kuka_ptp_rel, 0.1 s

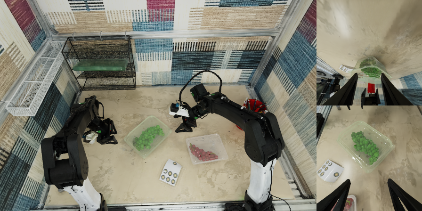R joints 23 114 90 -45 -40 -58, 373 -33 131, 0 69 -72, 100 -2 -2, 81. L joints 6 99 75 -65 24 -92, 317 269 114, 4 -40 -92, 99 14 -2, 52. Camera -113 65 878, 63 -1 -78, -3 -100 -2

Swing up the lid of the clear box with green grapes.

R: PTP_REL {A1 0.79, A2 0.86, A3 -0.53, A4 2.00, A5 0.30, A6 0.85}
R: GRIP(79.9)
L: PTP_REL {A1 -0.51, A2 0.82, A3 -1.16, A4 2.35, A5 -0.01, A6 -0.60}
L: GRIP(51.8)
